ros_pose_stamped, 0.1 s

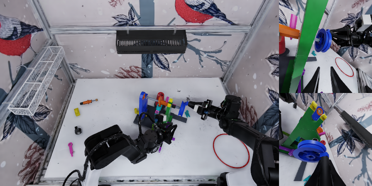R 367 -201 202, 57 80 -20, 65 -28 71, 18. L 279 -102 141, 64 -77 -6, -67 -59 44, 26. Camera -126 71 876, 65 0 -76, -1 -100 0
right_pose: {position: {x: 0.3670, y: -0.2011, z: 0.2021}, orientation: {x: -0.493, y: -0.600, z: -0.629, w: 0.044}}
right_gripper: {position: 0.0176}
left_pose: {position: {x: 0.2786, y: -0.1020, z: 0.1409}, orientation: {x: 0.711, y: -0.152, z: 0.540, w: 0.425}}
left_gripper: {position: 0.0256}

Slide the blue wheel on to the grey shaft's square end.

right_pose: {position: {x: 0.3722, y: -0.1897, z: 0.2034}, orientation: {x: -0.492, y: -0.600, z: -0.629, w: 0.040}}
right_gripper: {position: 0.0120}
left_pose: {position: {x: 0.2786, y: -0.1020, z: 0.1409}, orientation: {x: 0.710, y: -0.152, z: 0.540, w: 0.425}}
left_gripper: {position: 0.0251}
